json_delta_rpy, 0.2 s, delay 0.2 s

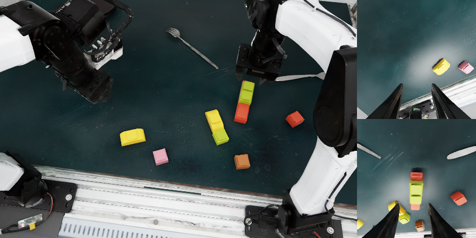R 343 -196 92, 5 1 -100, -13 -99 -2, 51. L 230 175 134, 16 -9 -98, -49 -87 0, 54. Camera -106 -56 700, 45 5 -89, 12 -99 1

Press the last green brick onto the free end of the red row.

{"right": {"position": {"x": -50.1, "y": 19.1, "z": -30.1}, "rotation": {"roll": -1.9, "pitch": 3.5, "yaw": 11.8}}, "left": {"grip": 0.57}}
